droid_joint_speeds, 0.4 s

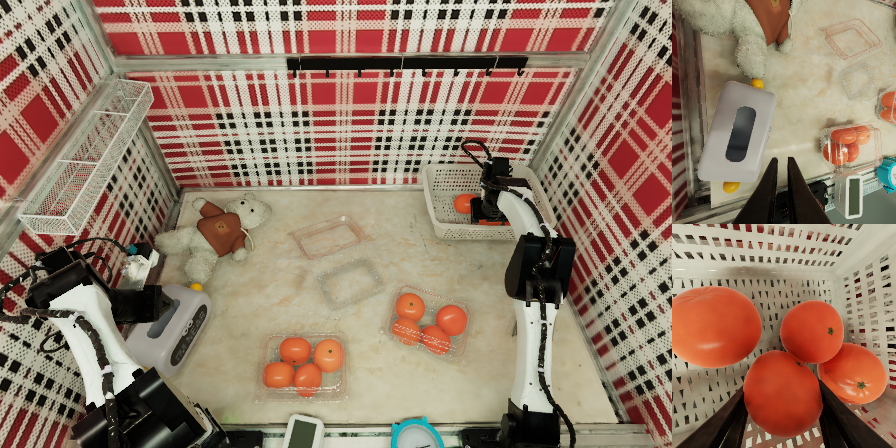R joints -6 146 132 -51 14 -3, 586 -405 62, 39 -29 -88, -16 -96 24, 64. L joints 43 74 71 -77 30 40, 230 401 210, 44 -27 -86, -6 -96 27, 12. Camera -120 55 890, 64 0 -77, -1 -100 0

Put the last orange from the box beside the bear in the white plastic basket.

[-0.01, -0.04, -0.07, 0.06, -0.02, -0.02, 0.11, -0.45, -0.04, -0.17, 0.10, -0.01, -0.35, 1.00]
